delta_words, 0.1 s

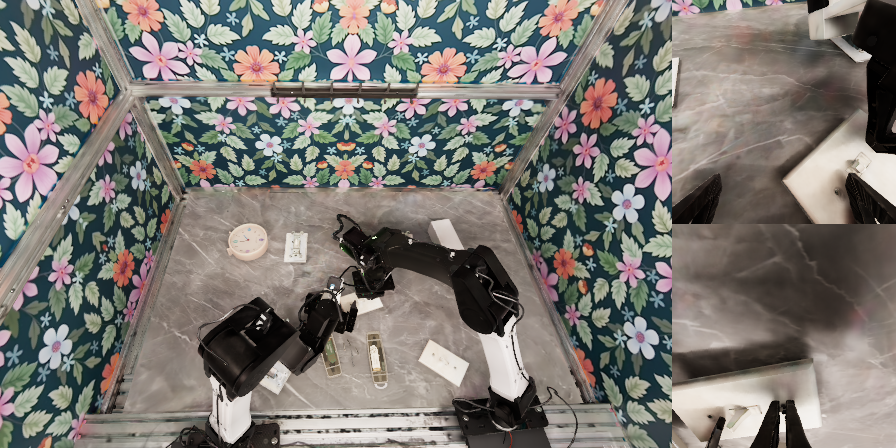R 109 884 437, 1 100 -1, 99 -1 15, 5. L 18 886 427, 31 48 82, 94 -2 -34, 91. Camera 923, 1 79 61, 100 -2 0

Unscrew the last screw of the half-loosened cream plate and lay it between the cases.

R up 2 near 2 ccw 34 close 5 L left 4 down 11 near 6 tipnear 2 cw 1 tipleft 2 open 1
